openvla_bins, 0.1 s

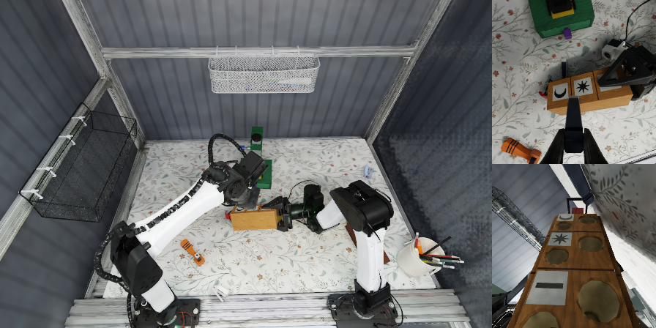R 75 193 882, -99 15 -1, 14 96 26, 70. L -5 114 773, 13 30 94, 95 24 -21, 17. Camera 880, -1 -63 -77

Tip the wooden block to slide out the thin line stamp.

128 128 128 128 128 128 80 128 128 128 128 128 128 0
